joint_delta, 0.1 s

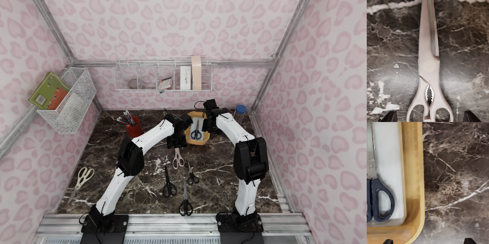R joints 15 111 94 -53 9 27, 443 -216 140, 37 -7 -93, -22 -97 -1, 56. L joints -41 141 133 -79 -2 -48, 368 -16 75, 4 0 -100, 11 -99 0, 55. Camera -113 -59 885, 64 1 -77, 0 -100 -1

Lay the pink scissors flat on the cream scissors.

R500500500500500500501 L510535505515515510499
